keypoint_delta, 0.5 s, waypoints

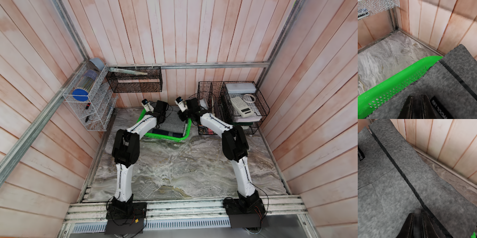R -7 739 675, -54 59 61, 74 -1 67, 9. L -221 735 666, -57 51 65, 73 -5 68, 9. Camera 887, -1 77 64, 100 1 0

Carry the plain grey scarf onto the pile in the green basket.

R497511497505507498492508487 L500516498491511485504507497
